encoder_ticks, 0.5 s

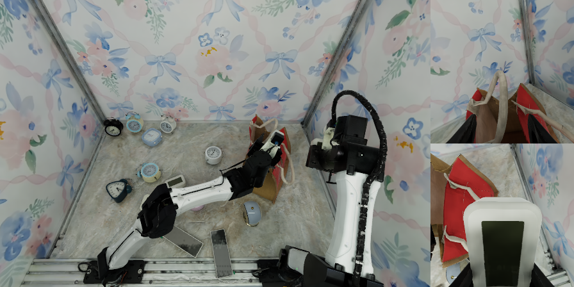R joints -16 72 98 -81 0 -1, 261 -382 328, 54 -16 -83, -28 -96 0, 52. L joints -65 137 122 15 -42 15, 379 -253 288, 91 -41 -1, -40 -88 -24, 54. Camera -115 -43 877, 63 -1 -78, -1 -100 1
1860,2865,3162,1122,2044,2039,52,1304,3604,3438,2216,1573,2213,54

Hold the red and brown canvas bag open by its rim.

1860,2866,3162,1122,2044,2039,37,1328,3683,3578,2151,1622,2193,54
